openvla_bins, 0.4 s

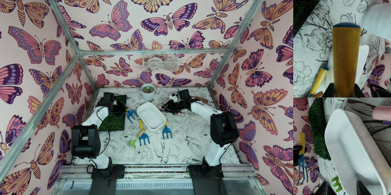R 135 85 915, -78 22 58, 59 55 58, 36. L -152 88 915, 54 11 84, 46 -87 -19, 20. Camera 905, -1 -63 -77

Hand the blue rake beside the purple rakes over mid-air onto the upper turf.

134 128 139 121 143 105 104 97 123 143 110 96 131 0
